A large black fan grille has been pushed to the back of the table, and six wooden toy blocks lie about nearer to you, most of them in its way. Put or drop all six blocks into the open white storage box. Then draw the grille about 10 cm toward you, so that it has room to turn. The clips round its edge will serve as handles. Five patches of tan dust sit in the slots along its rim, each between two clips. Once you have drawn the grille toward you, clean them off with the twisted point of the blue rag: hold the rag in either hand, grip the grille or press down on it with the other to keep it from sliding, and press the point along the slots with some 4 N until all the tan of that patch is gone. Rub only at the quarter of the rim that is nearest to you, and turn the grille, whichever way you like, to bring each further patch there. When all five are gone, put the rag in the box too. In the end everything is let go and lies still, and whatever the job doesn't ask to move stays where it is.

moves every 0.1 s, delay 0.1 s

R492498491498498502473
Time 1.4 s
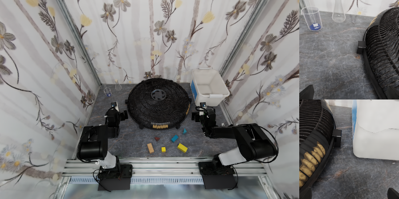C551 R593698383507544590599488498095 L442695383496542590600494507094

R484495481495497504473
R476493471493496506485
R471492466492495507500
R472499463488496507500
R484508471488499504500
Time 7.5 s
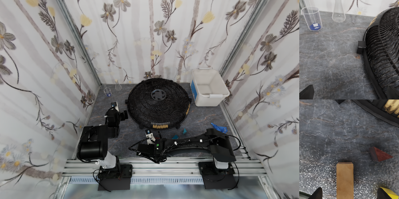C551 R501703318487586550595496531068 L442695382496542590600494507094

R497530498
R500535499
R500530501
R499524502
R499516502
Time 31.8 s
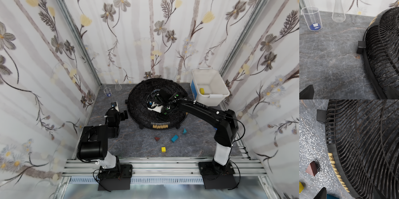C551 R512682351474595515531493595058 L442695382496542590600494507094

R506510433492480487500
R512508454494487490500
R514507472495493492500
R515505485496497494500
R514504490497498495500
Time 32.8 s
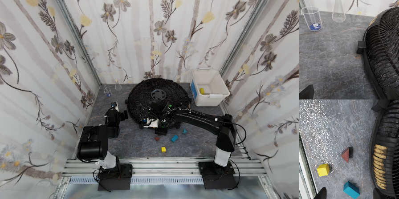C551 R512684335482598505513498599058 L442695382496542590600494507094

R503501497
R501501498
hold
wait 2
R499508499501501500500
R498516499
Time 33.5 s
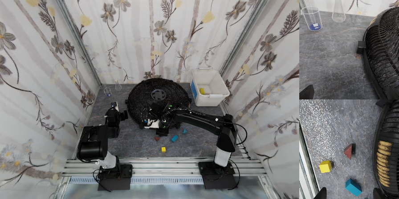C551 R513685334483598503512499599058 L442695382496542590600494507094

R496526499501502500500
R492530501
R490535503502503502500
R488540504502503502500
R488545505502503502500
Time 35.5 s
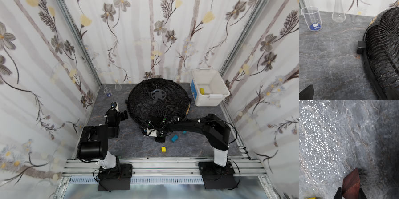C551 R510713333481598504513498599019 L442695382496542590600494507094

R500513500500501497482
R500513500500501497482
R500503500
R500494500
R500476501502506499490
R500457501505510502490
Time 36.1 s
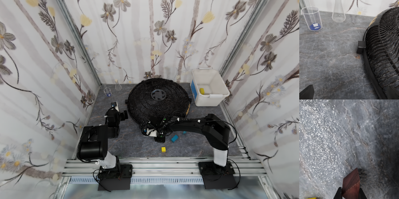C551 R511713332483598504514498599019 L442695382496542590600494507094

R498441503508514505490
R497426506511516508490
R496432507511515508490
R499446507509513506490
R503469505505509502490
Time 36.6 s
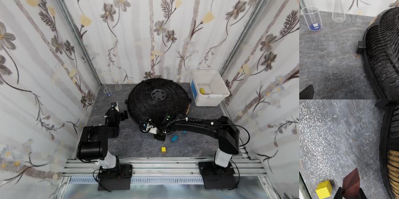C551 R509693332477596515528491596019 L442695382496542590600494507094

R504482505503506500490
R502486505503504501490
R499485506503503502490
R497485506504502503490
R497485506504502503490
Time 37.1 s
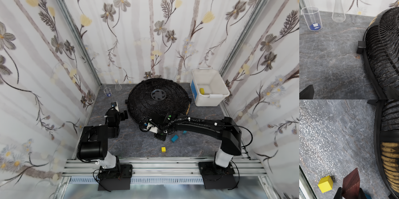C551 R511692332480597517532490594019 L442695382496542590600494507094

R497486505503501503490
R498489503502501503490
R499492501
R500497501
hold
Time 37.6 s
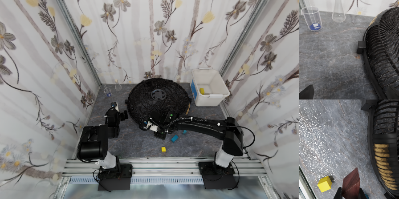C551 R510688334478595520533488594019 L442695382496542590600494507094

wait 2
R500500504
R501498516501502500490
R504493534502504501490
R510490556503506501490
R519489576504507500490
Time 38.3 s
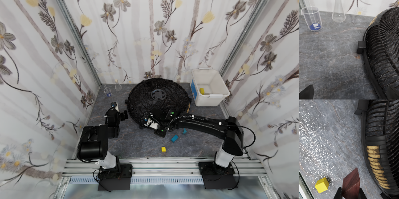C551 R511684342475594524538487591019 L442695382496542590600494507094

R529491588505507499490
R542492595505507498490
R556490599506507497490
R571487601507508496490
R584486598507507496490
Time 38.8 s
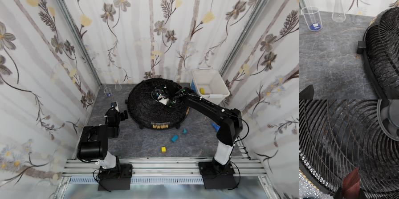C551 R529675379479590538555479581019 L442695382496542590600494507094

R597487590507507495490
R607489579507507493490
R612491566506506492490
R611493553505505491490
R606495540503504492490
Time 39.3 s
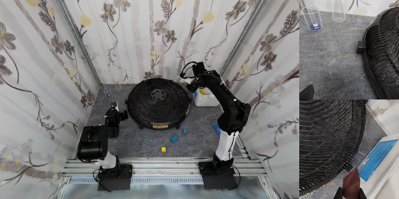C551 R582661415497583555570463561019 L442695382496542590600494507094

R596499528502503492490
R580502518500501493490
R560507511499499495490
R537510508498498497490
R513514506497495499490
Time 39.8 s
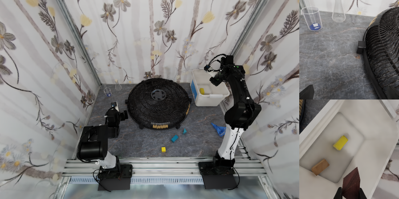C551 R618655420511580559573453550019 L442695382496542590600494507094

R499516506497495500490
R496516506497495501490
R497516506497496501490
R497516505497496501490
R497516506497497501490
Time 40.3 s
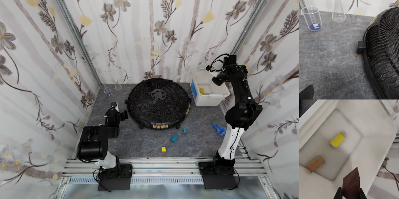C551 R619655421510580559571453552019 L442695382496542590600494507094

R498514505498498501490
R499509504
R499503502
hold
hold
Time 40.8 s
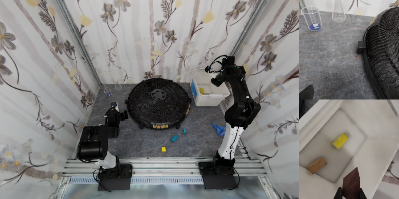C551 R618659422508581557571455554019 L442695382496542590600494507094

hold
hold
hold
R500498499
R500497499
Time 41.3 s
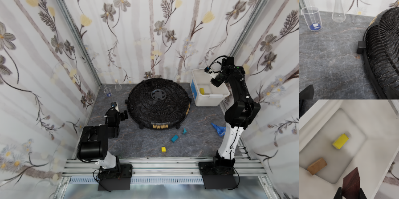C551 R618660422508582557571455554019 L442695382496542590600494507094

R500497499
R500497499
R500497499
R500497499
R500497499
R500497499
R500497499
R500497499
R500497499
R500497499
R500498499500500500540
R500497499500500500540
R500498499500500500536
R500497499500500500507
R500497500
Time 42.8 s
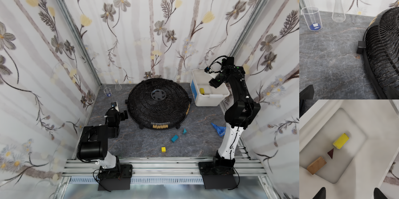C551 R618660422508582557571455555061 L442695382496542590600494507094

R500497500
R500498501
hold
hold
hold
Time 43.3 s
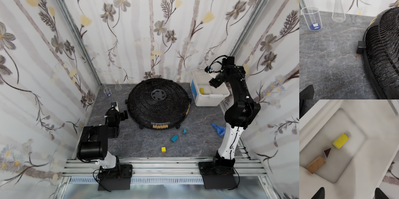C551 R618659422508582557571455554062 L442695382496542590600494507094

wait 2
R494503499499497499500
R475508493497491499500
R448515483493482498500
R418525467488471497500
R397531451485461496500
R388536430483454495500
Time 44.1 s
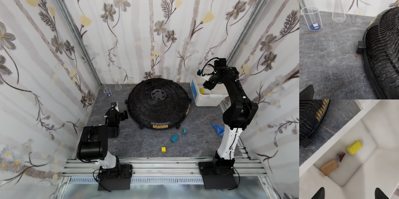C551 R601663417500586552558458570062 L442695382496542590600494507094

R390540411481449494500
R400542394480446493500
R438529424486462495500
R451530417486461495500
R460532408485459495500
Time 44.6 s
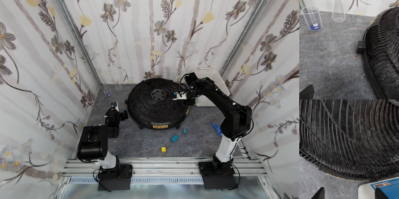C551 R555676384481595524498475597062 L442695382496542590600494507094

R463539386482453493500
R467535382482452494500
R484530397484458494500
R499524420486468495500
R505518446489478496500
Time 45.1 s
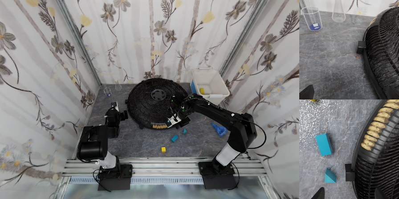C551 R540688344482598497444492582062 L442695382496542590600494507094

R507513468492488497500
R507509481494494497500
R507508485494496498500
R507507486494497498500
R507507486494498498500
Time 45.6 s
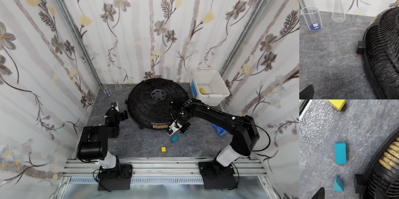C551 R540689339483598493437494577062 L442695382496542590600494507094

R507507487494498497500
R506506489495499497500
R504504492496499498500
R503503494
R502502497
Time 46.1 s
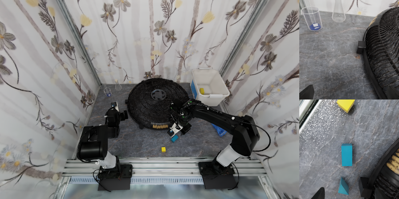C551 R542691336485598489436499577062 L442695382496542590600494507094

hold
hold
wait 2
R499509500
R497518500500499500500
R496529500
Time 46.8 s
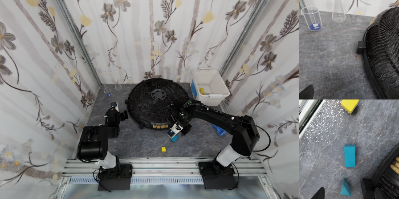C551 R543692335486598487435500576062 L442695382496542590600494507094

R493535502501498501500
R491542503
R490545504502499502500
R489540505503500503500
R489533507504500503500
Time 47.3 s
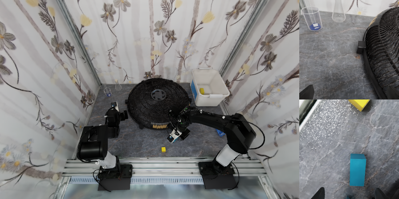C551 R543708332488598484434504575062 L442695382496542590600494507094

R489524508504501504500
R490520508503501503500
R492515507502501502500
R494512505
R495508504501502501460
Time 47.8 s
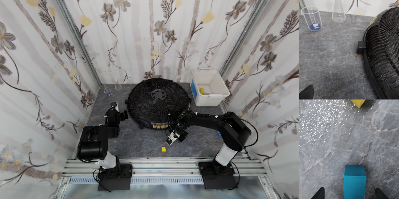C551 R541714333486598487433501574062 L442695382496542590600494507094

R497506502501502501460
R497505502501502500460
R498505501500502500476
R498505501500502500477
R498505501500502500477
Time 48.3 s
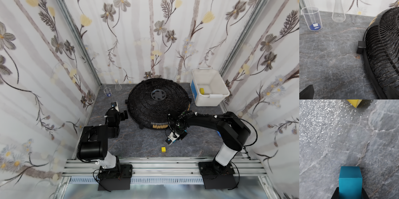C551 R541715334485598487433500574024 L442695382496542590600494507094

R498505501500501500477
R499495501
R499486501500501500490
R499467502503506501490
R499449502505511502490
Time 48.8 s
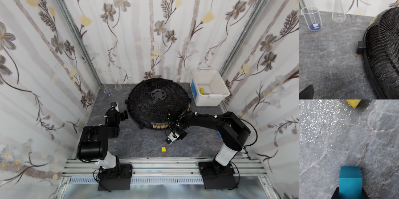C551 R541714333486598487434500575024 L442695382496542590600494507094

R497433504508515505490
R498427505509517505490
R502440504507515503490
R505455502505513500490
R507473501503509498490
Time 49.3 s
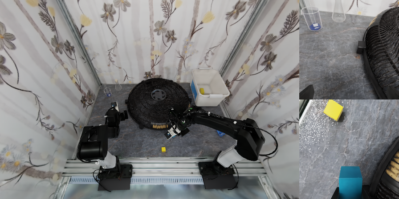C551 R538694335478597498447490584024 L442695382496542590600494507094

R506482501502506498490
R505486503503503499490
R502486505504502501490
R501485506504501502490
R500485506505501502490
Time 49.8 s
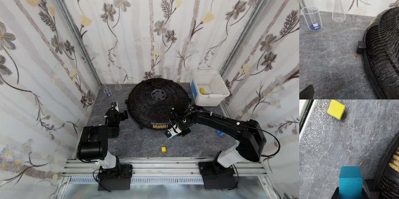C551 R540692333481598497451493587024 L442695382496542590600494507094

R500487506504501502490
R500491505503501501490
R501497503
hold
hold
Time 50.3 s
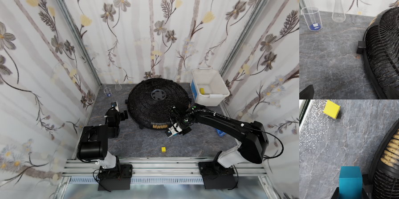C551 R540688335479598501451489587024 L442695382496542590600494507094

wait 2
R499500505500502501490
R499495521502507502490
R500489544506514505490
R504482571509522507490
R514479593512529508490
R528475610515535509490
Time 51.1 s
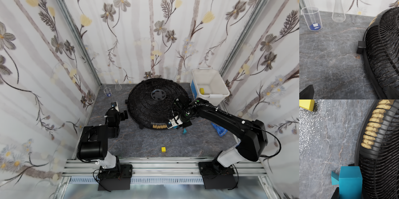C551 R543683349476596511467481593024 L442695382496542590600494507094

R545470621518538509490
R564466623520541509490
R582463620521542508490
R597462609522541507490
R606463595521539505490
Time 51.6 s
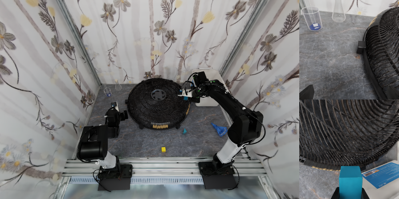C551 R575666400485585550528456585024 L442695382496542590600494507094

R606466577520535504490
R596471560518530503490
R578478543515523502490
R551485530511515501490
R524493521508508500490
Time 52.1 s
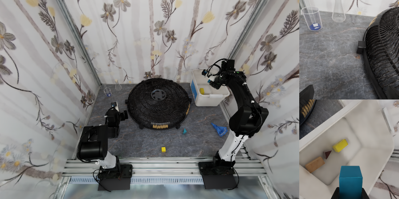C551 R617654418508574567559442556024 L442695382496542590600494507094

R505498516505503500490
R500501513504501500490
R499502513503500500490
R499502513504500500490
R499502512503500500490
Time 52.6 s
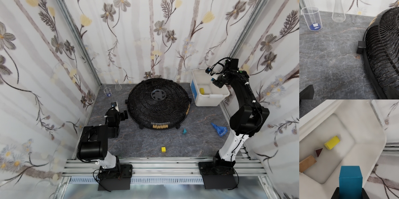C551 R618653420510572569560441554024 L442695382496542590600494507094

R499501510
R499501507
R499499504
R499497502
R500497500
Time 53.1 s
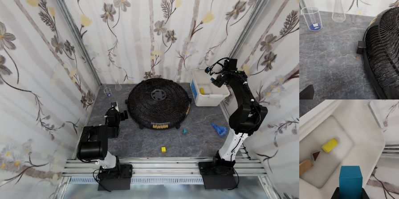C551 R618654422510571570560440553024 L442695382496542590600494507094

R500498499
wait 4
R500499499500500500528
R500499499500500500528
R500499499500500500524
hold
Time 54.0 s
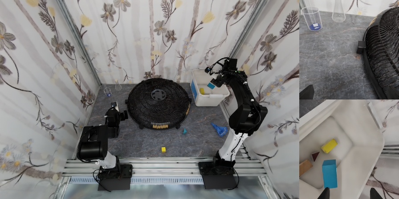C551 R618654423510571570560440552050 L442695382496542590600494507094

hold
hold
hold
hold
hold
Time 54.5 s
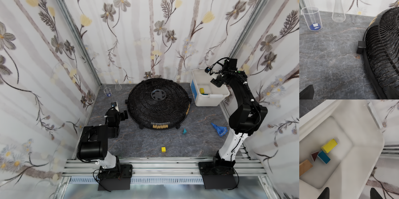C551 R618654423510571570560440552050 L442695382496542590600494507094

hold
R495500499
R481504497499497501500
R460510493497494503500
R437518486494490505500
R418526476491487506500
R404530465488485507500
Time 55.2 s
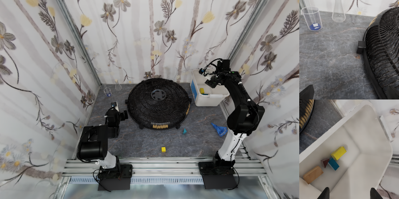C551 R600658421501574568556444561050 L442695382496542590600494507094

R396534451485483508500
R393537436483482507500
R394540421481482506500
R400541407479482504500
R410541396479482502500
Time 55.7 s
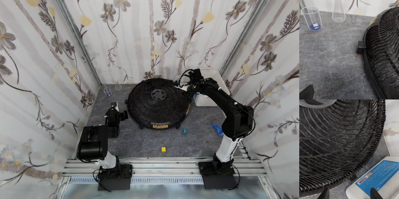C551 R553672398479584549538461584050 L442695382496542590600494507094

R425541388478482500500
R442541383478483497500
R458538383479484495500
R473536386481486493500
R487533392483487492500
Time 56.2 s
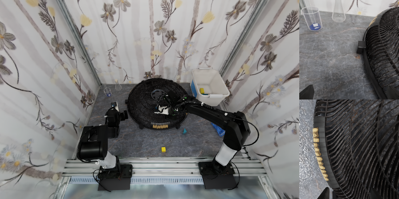C551 R522687354472594521510481598050 L442695382496542590600494507094

R499529403485489491500
R508525417487491490500
R514521432489493490500
R517518448491495491500
R517514465493497493500
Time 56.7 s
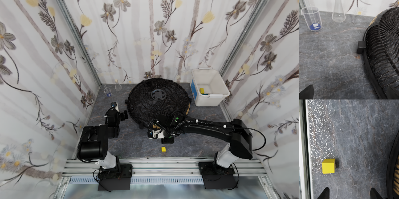C551 R518695324477597506494492600050 L442695382496542590600494507094

R515509480494499495500
R513506488495500496500
R512505491496500496500
R513506492496500496500
R512506492496500496500
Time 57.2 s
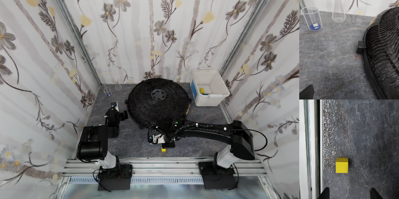C551 R519696319479598503492495600050 L442695382496542590600494507094

R512505492496500496500
R511505493497500497500
R507503495498500498500
R504502497
hold
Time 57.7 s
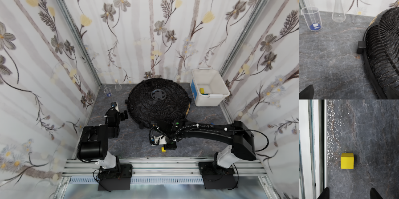C551 R522697317482598500492498600050 L442695382496542590600494507094

hold
hold
R498509500500501500493
R497519499500503500493
R495531499500503500495
R491539499
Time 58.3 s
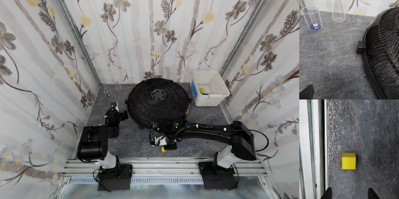C551 R523701316483599500494499600044 L442695382496542590600494507094

R489540501
R489537503
R489528504
R489521504502500502500
R491516503
